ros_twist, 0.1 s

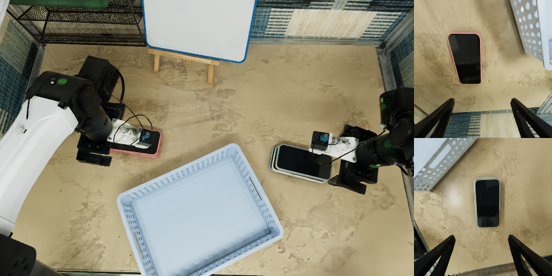R 310 -299 134, 5 24 -97, 97 -25 -1, 93. L 350 240 133, 0 9 -100, -99 12 1, 93. Camera 150 -4 756, 32 1 -95, 3 -100 -1

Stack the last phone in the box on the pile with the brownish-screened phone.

finished: true
